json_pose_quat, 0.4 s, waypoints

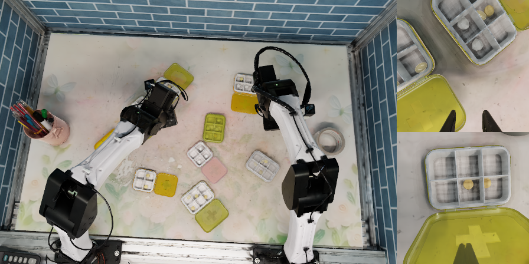R 436 -272 48, -2 -34 -94, -100 -6 4, 1. L 433 96 54, 36 -8 -93, 24 -96 17, 26. Camera 174 -27 948, 23 1 -97, 5 -100 0
{"right": {"position": [0.436, -0.272, 0.048], "rotation": [0.133, 0.718, -0.674, 0.112], "gripper": 0.001}, "left": {"position": [0.433, 0.096, 0.054], "rotation": [0.064, 0.974, 0.132, 0.175], "gripper": 0.026}}

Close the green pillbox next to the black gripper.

{"right": {"position": [0.441, -0.295, 0.075], "rotation": [0.123, 0.720, -0.672, 0.122]}, "left": {"position": [0.431, 0.097, 0.033], "rotation": [0.056, 0.976, 0.136, 0.160], "gripper": 0.027}}
